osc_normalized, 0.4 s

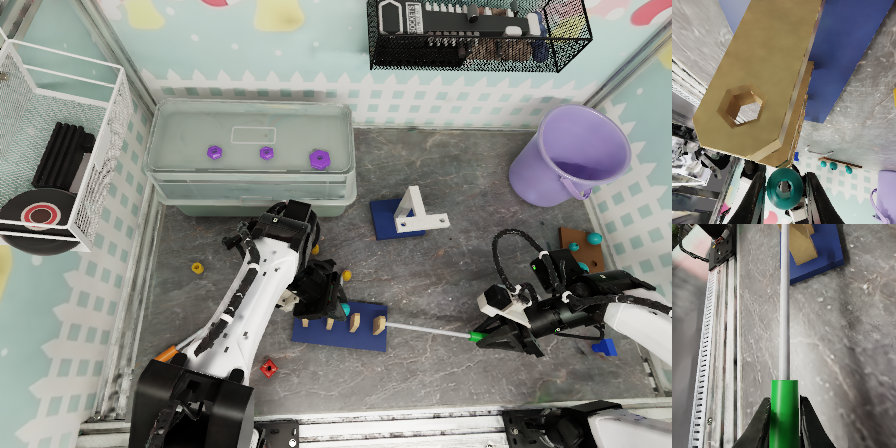R 171 -157 83, -22 73 -64, 87 -15 -47, 19. L 231 125 114, -30 -58 -76, 95 -20 -22, 25. Camera 127 179 750, 40 -8 -91, -4 -100 7

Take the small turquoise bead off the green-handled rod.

[0.000, 0.000, 0.000, 0.000, 0.000, 0.000, 1.00, -0.011, 0.011, 0.082, -0.128, -0.324, -0.308, 1.00]
